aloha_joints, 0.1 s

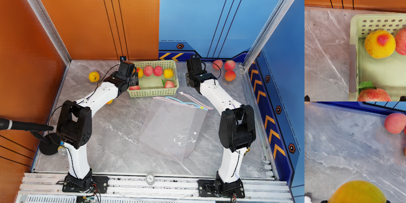R joints 17 115 92 -29 25 2, 517 -219 155, 67 -23 -70, -2 -96 29, 53. L joints -22 115 88 -19 -20 -19, 517 156 141, 73 8 -67, 10 -100 -1, 87. Camera -99 -11 933, 51 3 -86, 3 -100 -1
[-0.385, 2.003, 1.534, -0.337, -0.349, -0.340, 0.93, 0.297, 2.006, 1.614, -0.506, 0.428, 0.043, 0.57]

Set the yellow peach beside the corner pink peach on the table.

[-0.385, 2.003, 1.534, -0.337, -0.349, -0.340, 0.94, 0.225, 1.920, 1.520, -0.369, 0.410, 0.062, 0.52]
